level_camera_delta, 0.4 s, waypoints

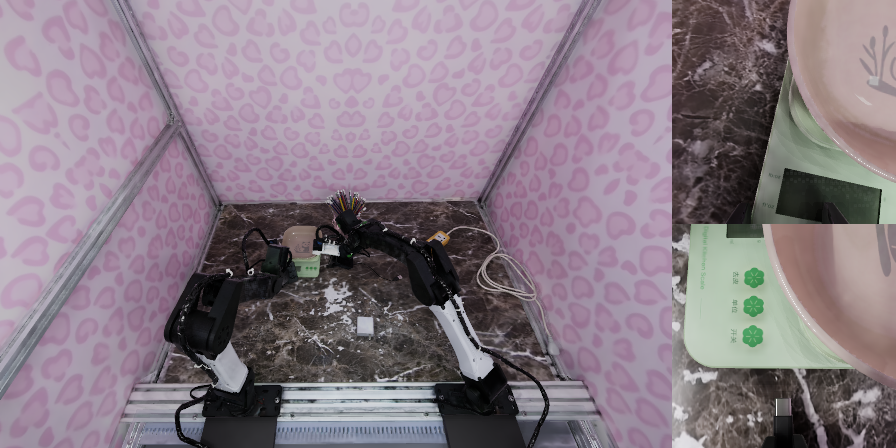R -26 858 532, -53 85 0, 1 1 100, 9. L -185 853 501, 2 79 62, 97 -17 18, 36. Camera 885, -1 77 64, 100 1 0

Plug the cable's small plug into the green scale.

R486502508500500500491 L498505495497500501499
